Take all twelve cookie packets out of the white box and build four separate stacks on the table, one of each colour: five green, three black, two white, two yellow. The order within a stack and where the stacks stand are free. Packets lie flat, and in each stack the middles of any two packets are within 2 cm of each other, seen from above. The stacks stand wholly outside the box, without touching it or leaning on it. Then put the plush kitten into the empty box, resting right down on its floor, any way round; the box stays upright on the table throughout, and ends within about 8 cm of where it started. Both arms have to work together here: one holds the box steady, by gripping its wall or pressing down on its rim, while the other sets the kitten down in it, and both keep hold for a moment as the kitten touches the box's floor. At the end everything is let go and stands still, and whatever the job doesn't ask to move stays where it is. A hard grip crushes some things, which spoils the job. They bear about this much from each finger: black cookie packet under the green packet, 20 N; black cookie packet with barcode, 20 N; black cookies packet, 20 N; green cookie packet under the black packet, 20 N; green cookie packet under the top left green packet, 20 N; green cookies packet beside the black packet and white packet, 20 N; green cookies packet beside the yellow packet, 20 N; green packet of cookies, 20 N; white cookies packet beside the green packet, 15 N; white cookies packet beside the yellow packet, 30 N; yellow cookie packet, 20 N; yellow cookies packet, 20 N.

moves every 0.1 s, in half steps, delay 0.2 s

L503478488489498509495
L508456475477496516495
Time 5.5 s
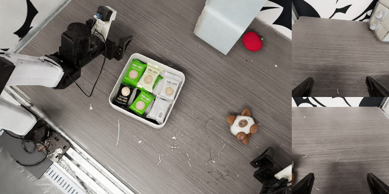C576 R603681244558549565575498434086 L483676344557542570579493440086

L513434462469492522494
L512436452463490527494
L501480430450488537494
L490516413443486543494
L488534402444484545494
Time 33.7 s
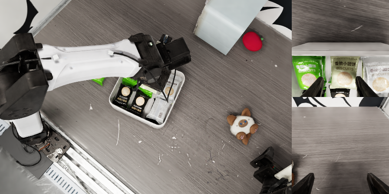C576 R603681244558549565575498434086 L507682306504598518590504457055

L515464496500500490500
L516464497501500489500
L513468497501500489500
L509478498499500493500
L504490499
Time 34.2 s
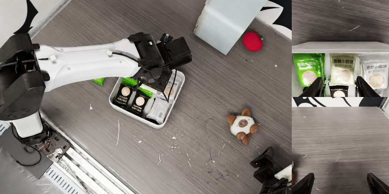C576 R603681244558549565575498434086 L508678305508598518590501457055

hold
L497506500
L497506500
L498506501
L498506501
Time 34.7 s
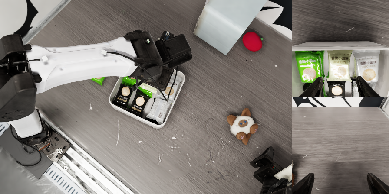C576 R603681244558549565575498434086 L509677305509598518590500457055

L498506501
L498506501
L498506501
L498506501
L498506501
L500506500
L500506500
L500506500
L498504501
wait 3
L500516500500504500500
L500532503502508499500
L498546501500508500500
L500550500500506500500
L504540502
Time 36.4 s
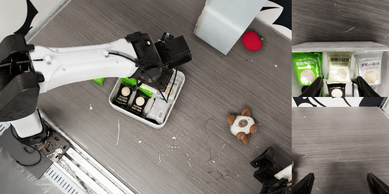C576 R603681244558549565575498434086 L508681305508598518590500456055

L507532502
L508518504
L505510503
L503506500
L500504500
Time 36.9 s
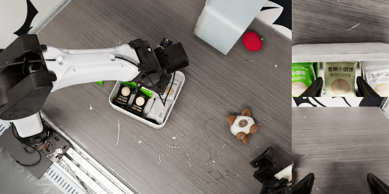C576 R603681244558549565575498434086 L509686305508598518590500456055

L497504500500504500495
L497504500500504500495
L497504500500502500494
L500500500500502500494
L500498500500500500494
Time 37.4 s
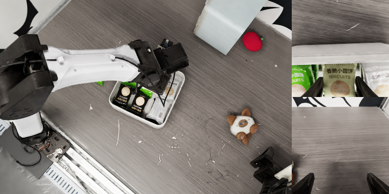C576 R603681244558549565575498434086 L509687305509598518589500455049

L500498500500500500494
L501498502500500500494
L501498502500500500494
L501498502500500500495
hold
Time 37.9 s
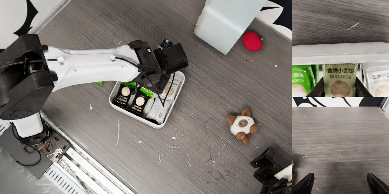C576 R603681244558549565575498434086 L509687305509598518589500454039

hold
hold
L502462499500500497507
L500424497
L494392487
L487372474
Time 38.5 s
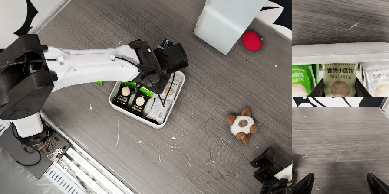C576 R603681244558549565575498434086 L509684305508598517589500454039

L469392448
L455424428
L453458425499496506500
L446480423499494508500
L446492426501490507500
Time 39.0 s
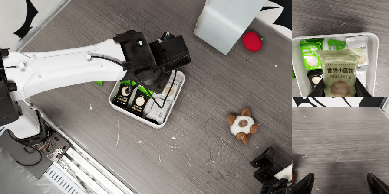C576 R603681244558549565575498434086 L507667297513598517587497452039

L446494433502490506500
L449490433504490502500
L451488432504490499500
L453490438504490499500
L452490436504490499500
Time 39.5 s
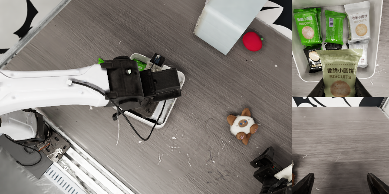C576 R603681244558549565575498434086 L499667280510598515588499452039

L452494436506488501500
L452496441506488501500
L451504439504488502500
L448514442506486501500
L452516449506488501500
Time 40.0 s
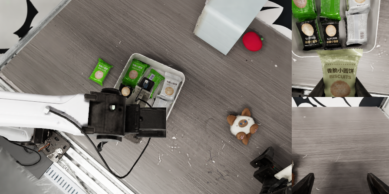C576 R603681244558549565575498434086 L493667267510598515588498452039

L462538466506488501500
L477550485506488498500
L485560494506488498500
L496538498506492495500
L504534499505494493500
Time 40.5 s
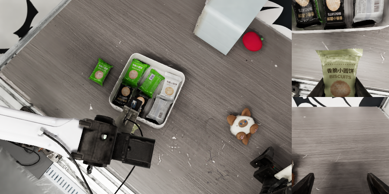C576 R603681244558549565575498434086 L486676258506599516589501455039

L504532502505496493500
L498536504506496498500
L497534505506496498500
L498528504506496498500
L498524504506498498500
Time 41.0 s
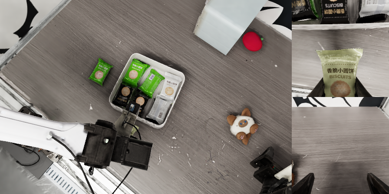C576 R603681244558549565575498434086 L486682258508598516590500456039

L498522504506498501500
L497522505506498501500
L494522505506498501500
L492518506506498501500
L492512506506498501500
